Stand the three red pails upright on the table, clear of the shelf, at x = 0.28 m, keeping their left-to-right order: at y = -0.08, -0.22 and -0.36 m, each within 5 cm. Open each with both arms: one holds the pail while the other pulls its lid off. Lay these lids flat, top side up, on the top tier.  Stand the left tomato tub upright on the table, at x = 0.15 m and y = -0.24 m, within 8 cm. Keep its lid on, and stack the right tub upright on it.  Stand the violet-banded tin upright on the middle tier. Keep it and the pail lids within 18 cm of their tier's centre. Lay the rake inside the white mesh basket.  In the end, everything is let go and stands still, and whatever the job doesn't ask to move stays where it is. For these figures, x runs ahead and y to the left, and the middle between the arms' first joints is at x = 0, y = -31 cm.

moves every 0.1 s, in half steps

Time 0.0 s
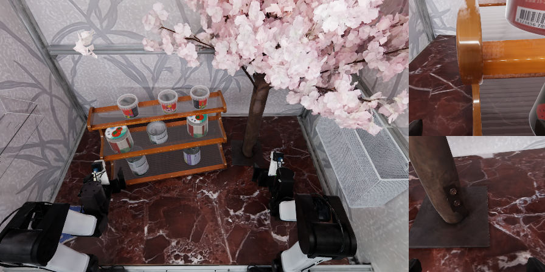C550 R561701377497538592600510499094 L402697370483524596599504516093

R504498491492508508460 L505480478
R510494482484516517460 L512460455
R510490480483518519470 L512458451
R515482480483522521491 L522460459498494499500
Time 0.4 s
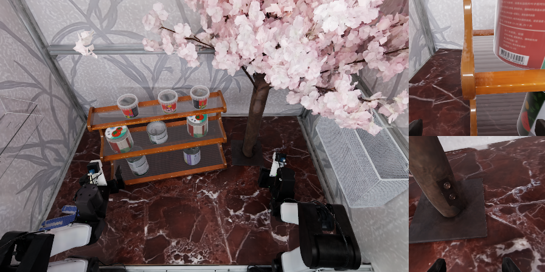C550 R562701374500544590599516493049 L404686366485517597599502515093

R516486478477526523495 L528480469487488499500
R512492481478522521500 L525494476485488500500
R512492477477526523500 L523472492492480499500
R512498472475528524500 L524462506496474500500
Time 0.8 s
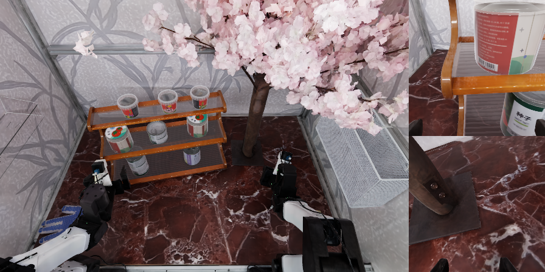C550 R564700371505553585595524479046 L412681363484519597599502516093

R511496474478524521500 L522464509498476499500
R513492475479528519500 L524456510501474498500
R514492471478530521500 L523454512503470499500
R513490475481528518500 L517458511503472499500
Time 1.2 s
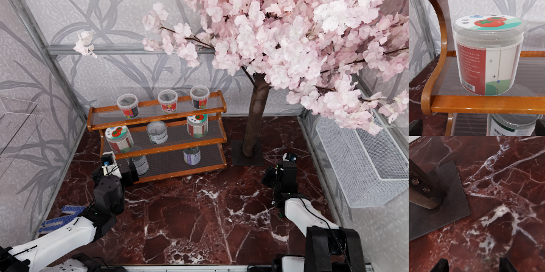C550 R566700367509563577589530464046 L420674366477517596597501523093

R513488473481530518500 L525450513504474500500
R515490469480532517500 L526446511504472500500
R513488473481528514500 L522452509504474500500
R515486469480534516500 L511470505502480501500
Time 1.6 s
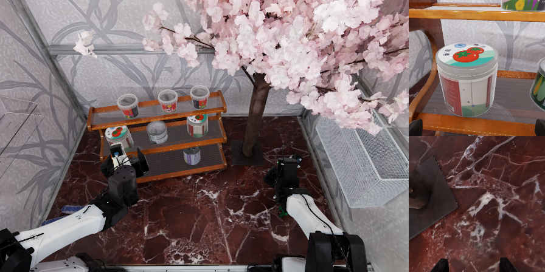C550 R568700364513571569581532451046 L427666368470514594595499530093

R516488463478538517500 L488492497499484502500
R518488458476544516500 L484504496497488503500
R521490455474548515500 L490502498497492501500
R524496449473552513500 L494500500
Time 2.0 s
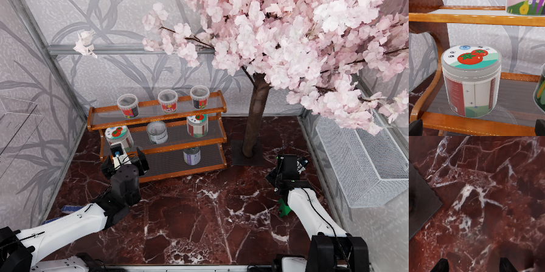C550 R570698359520580557565532431046 L426665368466514593594500535093

R524500447472554510500 L494500500
R524508443469554507500
R525510441470554505500
R527510440471556501500
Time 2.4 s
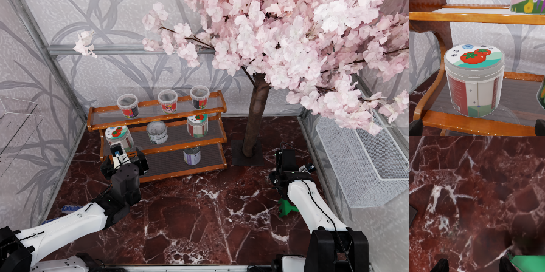C550 R573699353527587542547526416046 L426665368464514592593500536093

R528508438473556497500
R530508439473556493500
R530508439474556489500
R529506441476554485500
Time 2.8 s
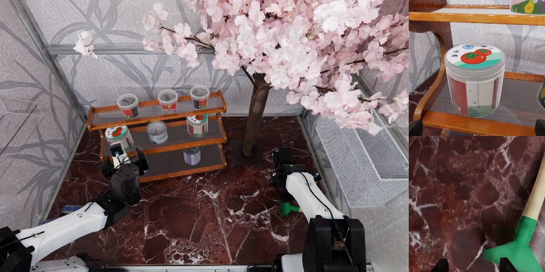C550 R576701346535591523523515404046 L426665368464515592593500537093

R526504444478548484500
R525502450483542484500
R520496463488528486500
R518494467488522486500
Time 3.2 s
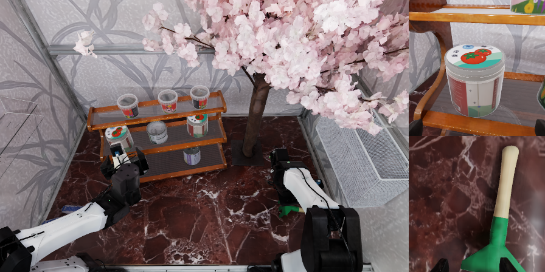C550 R578703341542591508504507400046 L426665368464515592593500537093

R517494470490520487500
R517496470488520486500
R517496470488520486500
R517496470487520486500
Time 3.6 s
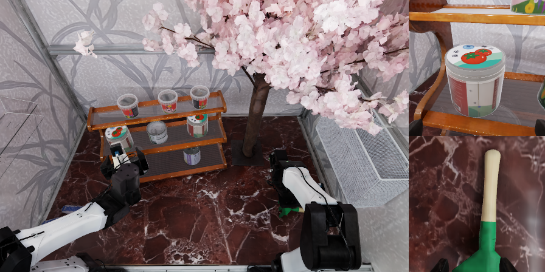C550 R580704338545589501493504400046 L425665368464515592593500537093

R515494474488516488500
R514490478489512489500
R510488480491506490500
R509488484490504492500
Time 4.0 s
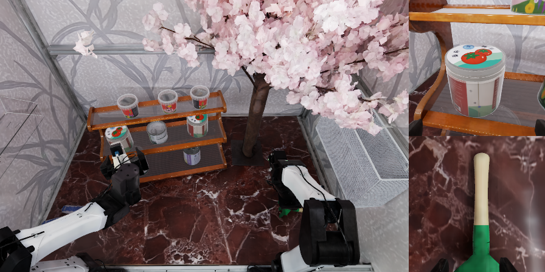C550 R580705337546589497488503401046 L425665368464515592593500537093

R509488484492502492500
R508488486492500492500
R508488486492500492500
R507490488492500492500
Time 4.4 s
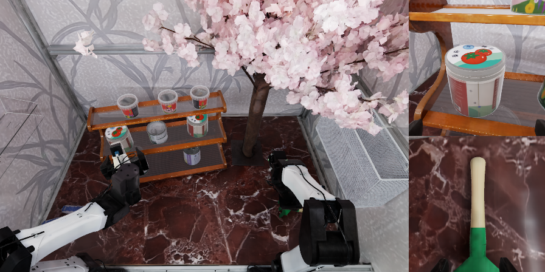C550 R581704336548588495487502401046 L425665368464515592593500537093

R505492493495500496500
R502496494
hold
hold
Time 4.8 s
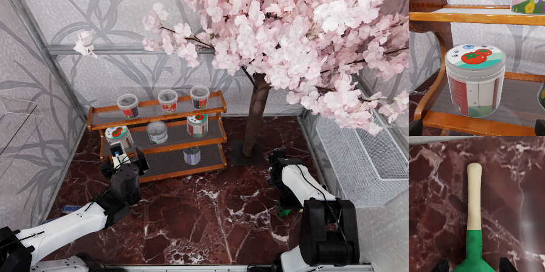C550 R582703335549587494487500401046 L425665368464515592593500537093

hold
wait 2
R513522499
R530542495
R537556494
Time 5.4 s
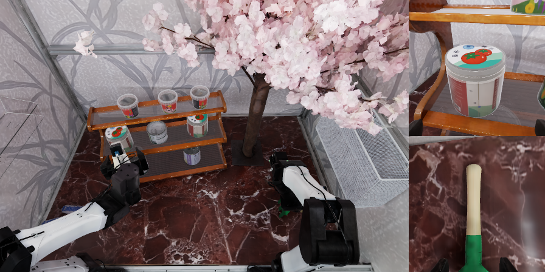C550 R583704335549587494487500401046 L425665368464515592593500537093

R538560497
R532554507503494499500
R529552512504492500500
R521536511504494500500
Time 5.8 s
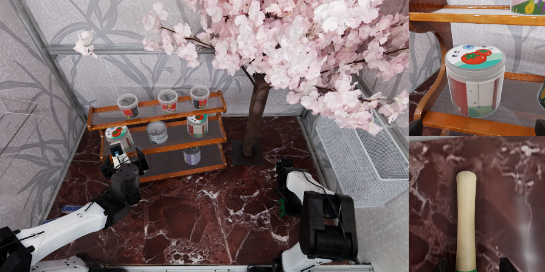C550 R588714332549587491486498401046 L425665368464514592593500537093

R513522510504494500500
R507510509507496499495
R505508504504496500495
R504506500503498499490
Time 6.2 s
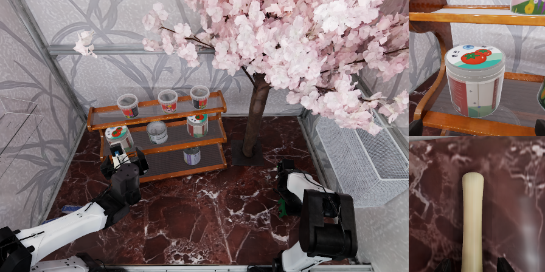C550 R589715334549587493488499401041 L425665368464514592593500537093

R504504500502498501490
R503504499502500501490
R503502499502500501490
R500500500502500501490
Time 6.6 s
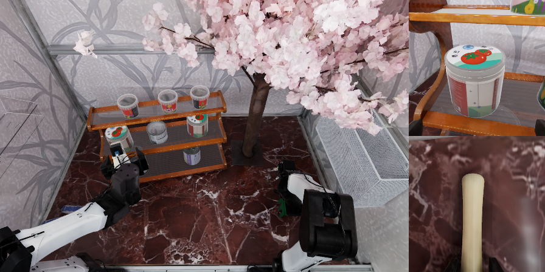C550 R589716333549587494489499401026 L425665368464514592593500537093

R499498502500500500490
R499498502500500500490
R499496502500500500490
R499498502500500500491
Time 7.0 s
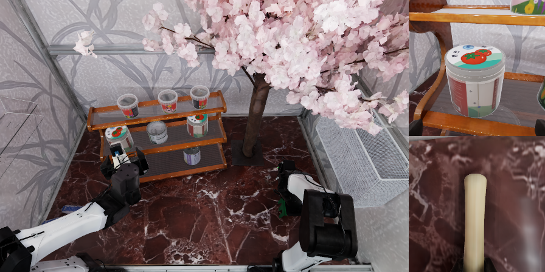C550 R590716334549587494489500401018 L425665368464514592593500537093

R500498500500500500495
R500498500500500500495
R490472502500498500495
R481448505500496500505
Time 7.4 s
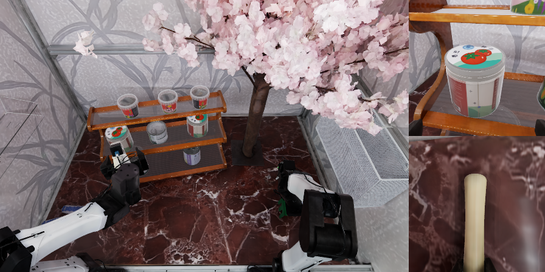C550 R589715333549587494489499401018 L425665368464514592593500537093

R455448514502492501500
R431464519502488501500
R416486514497488501500
R413496511496490500500
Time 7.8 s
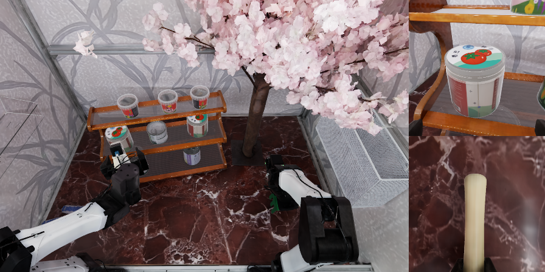C550 R579709338550587501499501400018 L425665368464514592593500537093

R414500514496492500500
R416504514496492500500
R417506513496492500500
R415508512497492501500
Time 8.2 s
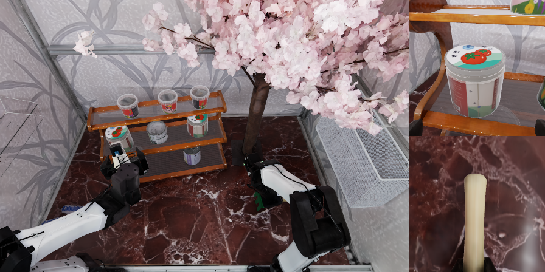C550 R565708342550586506509501400018 L425665368464514592593500537093

R415510512497492501500
R415518512496492500500
R417526513495494502500
R437524506495496502500
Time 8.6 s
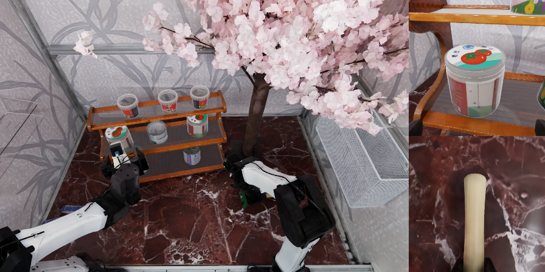C550 R551710346550586510517502401018 L425665368464514592593500537093

R464532498
R485540494496504500500
R492536494496504500528
R492530492496504500528
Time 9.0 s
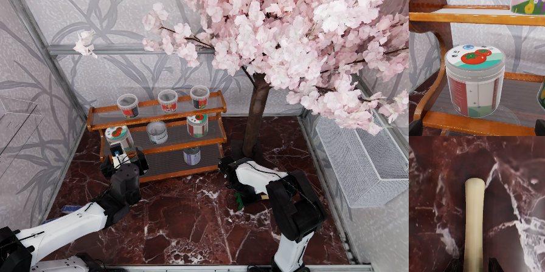C550 R549713347550586510517502401036 L425665368464514592593500537093

R493520491496502500518
R496518490
R496518490
R497518488
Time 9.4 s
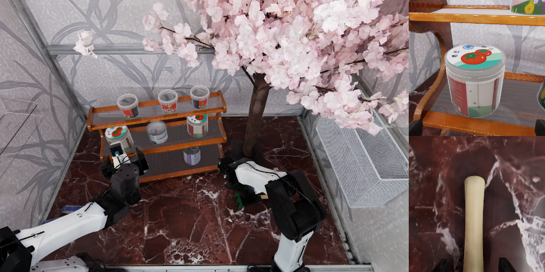C550 R548714346550586510516502401045 L425665368464514592593500537093

R497480488
R498442490497502503500
R510432496495502517500
R521434502495500533500
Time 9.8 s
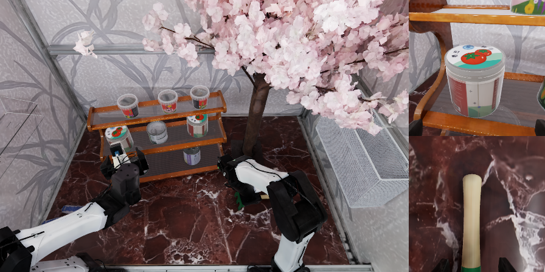C550 R548710346547588508515501401045 L425665368464514592593500537093

R533452499492500544500
R533470499490496550500
R522482499489490552500
R515488500490486554500
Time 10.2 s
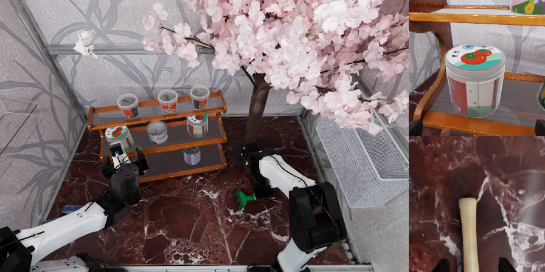C550 R556706346526597502510499401045 L425665368464514592593500537093

R514488504491486557500
R512486507495486559500
R501482509501486544500
R497478512503486540500
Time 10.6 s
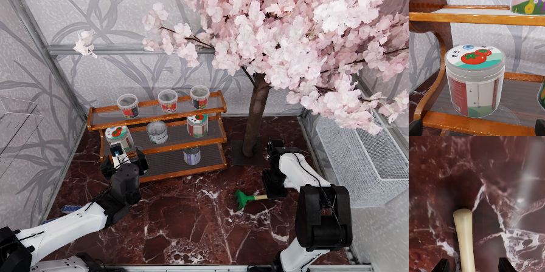C550 R560706346502600498511497401045 L425665368464514592593500537093

R496480509502486538500
R504480510500490537500
R505484509499492528500
R500488504500492526500
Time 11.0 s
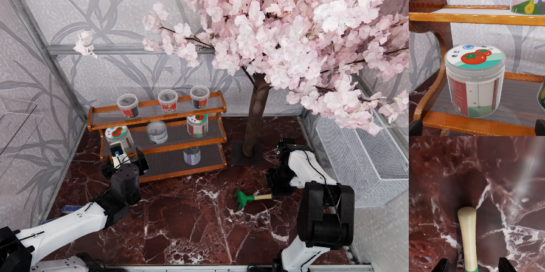C550 R562705347490599497512498401045 L425665368464514592593500537093

R500486504499492528500
R507484505498494530500
R510484508498494530500
R502486505501494522500
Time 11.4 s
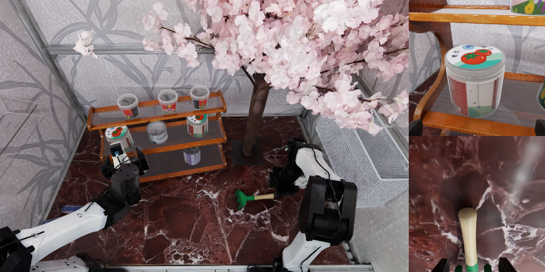C550 R564705348477597495513498401045 L425665368464514592593500537093

R495486502502494516500
R493486501502494510500
R495488502503496508500
R496488505504496506500
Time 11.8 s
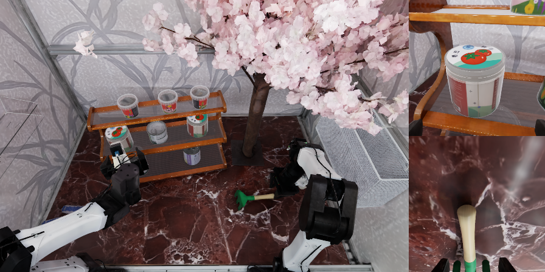C550 R564705347474596494515498401045 L425665368464514592593500537093

R498488506504498506500
R500488504
R501492503
R500496500
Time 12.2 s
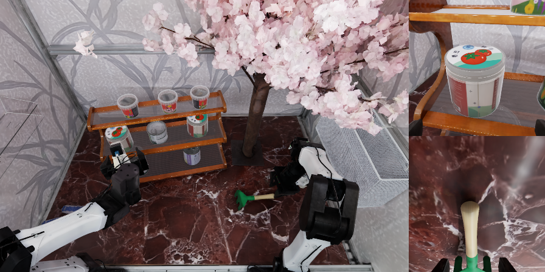C550 R564703348472596495516500401045 L425665368464514592593500537093

hold
hold
hold
L487500527506500502500
L473498554513498505500
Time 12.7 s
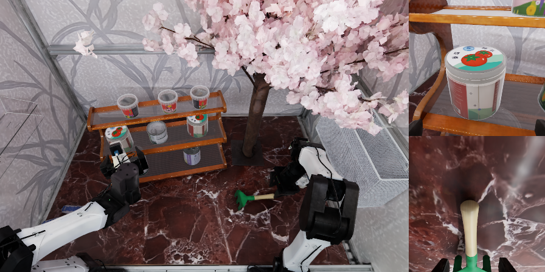C550 R563703348471596495516500401045 L424665370463513592593500538093

L475498548513500505500
R505528504497498512500 L484494549511504505500
R508556508495496526500 L488486549512506503500
R506556507495496526500 L492490540507506503500
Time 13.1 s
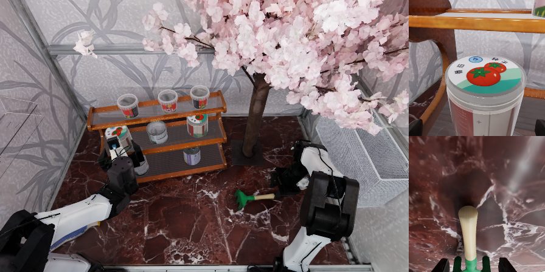C550 R564705348467594494516499401045 L419666377460509591592500540093

R501558509499494519500 L490494544506504502500
R494550510504494510500 L493490547506506500500
R491556507503494508500 L486492559504506500500
R493566501500496504500 L483498562
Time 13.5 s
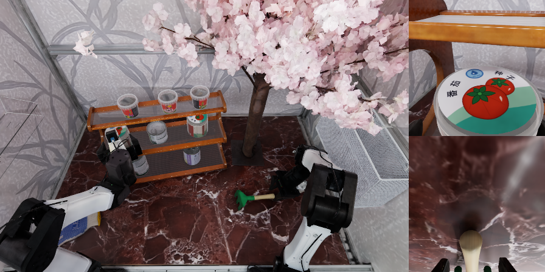C550 R565714349460591492517499401045 L416666386460508591592500540093

R495550502 L493498543502506501500
R497532503 L501498522
R497518503 L508498506
R496516500 L507496503
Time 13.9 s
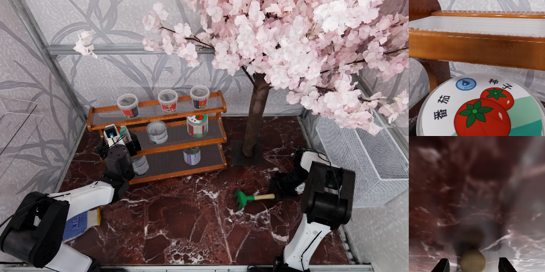C550 R565717349460591493517500402045 L414666390462508592592499539093

R494516498498500504495 L506498502501502503495
R493516495498500504495 L504498502501502503495
R495514496497500503490 L504500502501502503490
R495510496497498501490 L502500501500500500490
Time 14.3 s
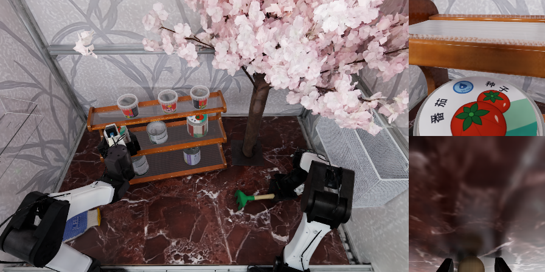C550 R565718349459591493517500402038 L415666390462507592593500538086

R498504499500500500490 L503502499500500500490
R500500500500500500490 L501504498500500500490
R501500498500500500490 L500504500500500500495
R501500498500500500490 L498504499500500500495
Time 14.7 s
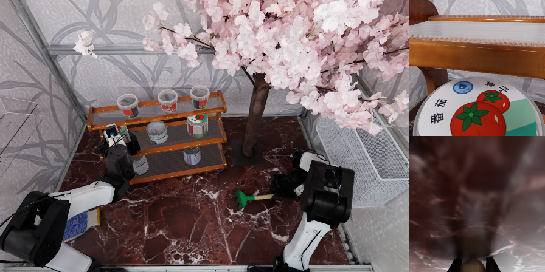C550 R564719349458591492517500402022 L415666390462506592593500538084

R501500498500500500490 L500502500498500499495
R500500500500500500490 L501504498498500499505
R500500500500500500495
R500500500500500500495
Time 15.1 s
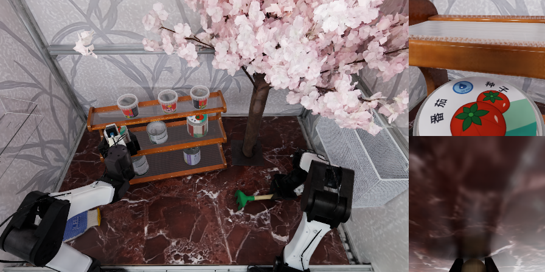C550 R564719349458591492517500402020 L415666390462506592593500538084

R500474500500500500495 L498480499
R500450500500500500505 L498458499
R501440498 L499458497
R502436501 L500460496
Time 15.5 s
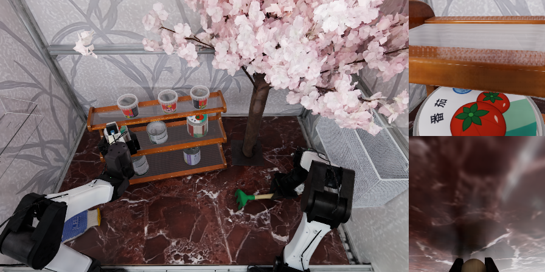C550 R564717349458590491518499402020 L415665391462509592593503538084

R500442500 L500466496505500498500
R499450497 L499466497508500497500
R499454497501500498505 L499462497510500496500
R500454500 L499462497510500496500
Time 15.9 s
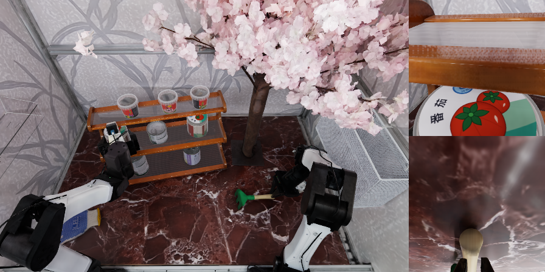C550 R564712348458590491518498402013 L415665390462511592593504538084

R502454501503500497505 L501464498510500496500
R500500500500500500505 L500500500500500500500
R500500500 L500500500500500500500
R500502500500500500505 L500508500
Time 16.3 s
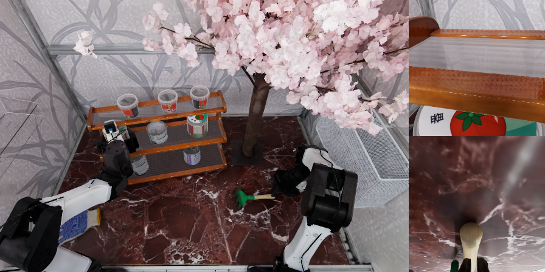C550 R564711348458590491518499402007 L415662390462509592593502538084

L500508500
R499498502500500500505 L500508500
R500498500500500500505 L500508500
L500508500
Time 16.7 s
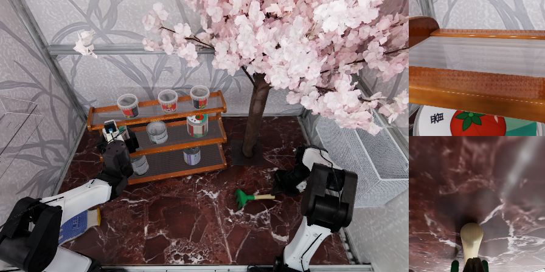C550 R564711348458590491518499402001 L415662390462509592593502538084

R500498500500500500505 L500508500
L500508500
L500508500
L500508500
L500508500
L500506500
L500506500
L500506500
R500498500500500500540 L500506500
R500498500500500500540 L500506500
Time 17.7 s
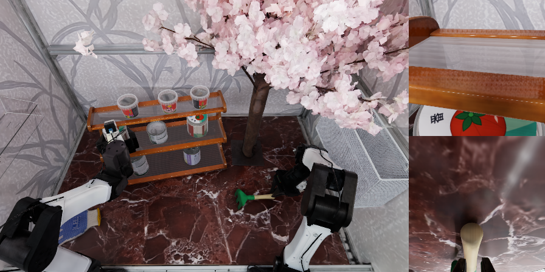C550 R564711348458590491518499402027 L415662390462509592593502538084

R500508500500502500530 L500506500
R499520502500502500507 L500506500
R499530502 L500504500
R499540502501504498500
